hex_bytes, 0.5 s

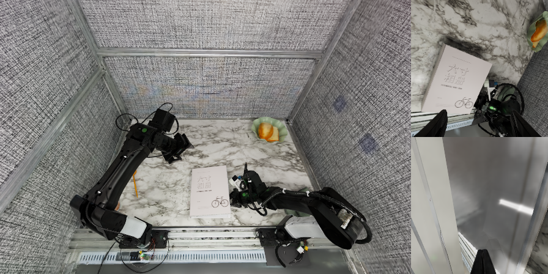R 110 833 288, -80 60 -2, 60 80 -1, 0. L -75 594 413, 50 82 27, 72 -57 40, 70. Camera 868, 1 77 64, 100 -2 0

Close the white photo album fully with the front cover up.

80087B8138077F7809FFF8008008008008008003E6
